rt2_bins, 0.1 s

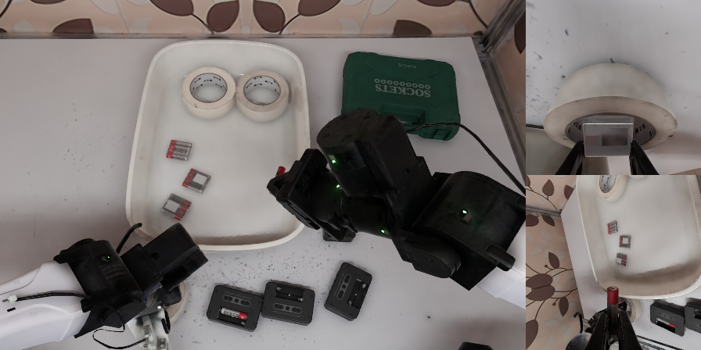R 242 -48 237, 48 54 -69, -26 -67 -70, 8. L 167 148 50, 28 5 -96, -25 97 -2, 41. Camera 0 2 729, 47 -5 -88, -4 -100 4

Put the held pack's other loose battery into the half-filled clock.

0 128 128 128 128 128 128 255 127 129 127 130 128 128 186
